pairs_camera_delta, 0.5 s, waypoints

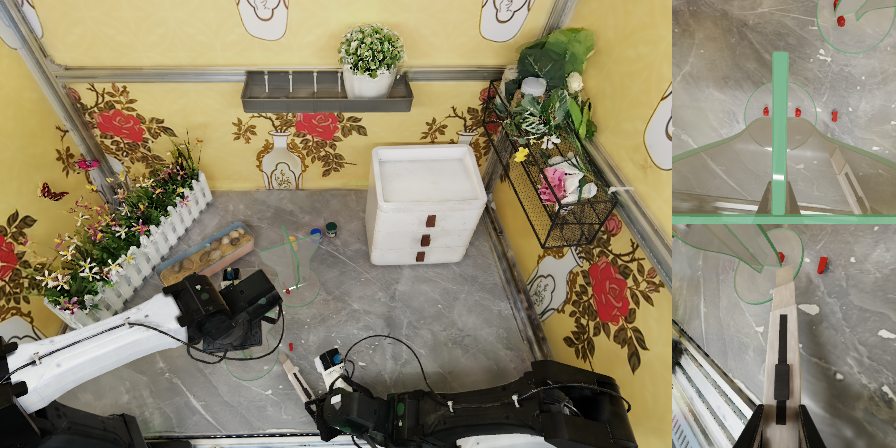R -42 363 786, -65 15 75, 75 -7 66, 25. L -189 221 772, -5 38 92, 99 -9 9, 5. Camera 894, 1 -64 -76

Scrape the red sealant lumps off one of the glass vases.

R: position x=+4 y=+11 z=-12 rotation rx=+0.6 ry=-3.4 rz=-1.2 grip=-25 | L: grip=-5
